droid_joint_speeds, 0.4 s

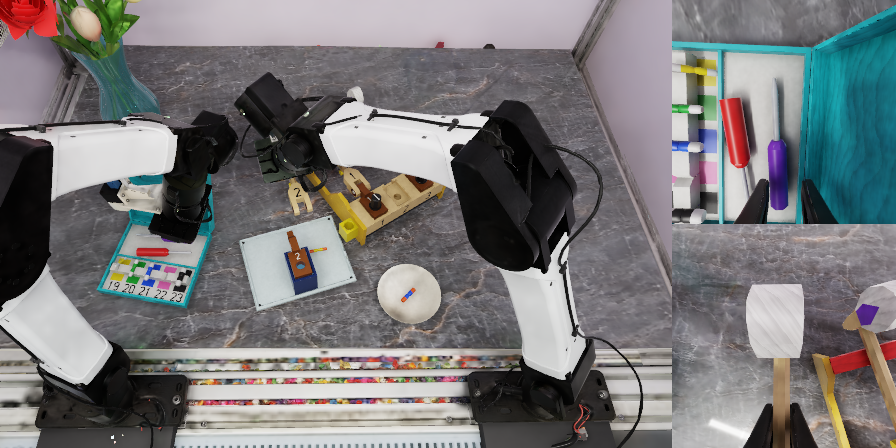R joints 50 122 95 -31 16 28, 374 73 89, 52 21 -83, 31 -95 -4, 9. L joints -23 97 57 -52 -20 -104, 268 251 38, 7 32 -94, 99 -17 2, 22. Camera -120 2 709, 51 -2 -86, -1 -100 1

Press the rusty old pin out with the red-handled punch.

[0.00, 0.00, 0.00, 0.00, 0.00, 0.00, 1.00, 0.00, 0.00, -0.06, 0.06, 0.00, 0.00, 0.77]
